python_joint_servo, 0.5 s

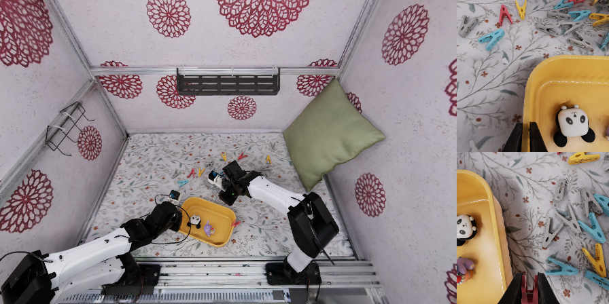R joints 37 95 64 -34 -14 -16, 283 -39 93, 20 44 -87, 84 -53 -7, 15. L joints -45 57 23 -16 -17 -20, 220 152 70, 65 -24 -72, -34 -94 0, 7. Camera -127 -61 883, 64 0 -77, -1 -100 0
right.servo_j([0.643, 1.657, 1.121, -0.590, -0.246, -0.280])
right.gripper.move(0.015)
left.servo_j([-0.791, 1.000, 0.394, -0.271, -0.301, -0.346])
left.gripper.move(0.007)

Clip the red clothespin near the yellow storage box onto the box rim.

right.servo_j([0.693, 1.564, 0.879, 0.071, -0.395, -0.185])
right.gripper.move(0.010)
left.gripper.move(0.002)
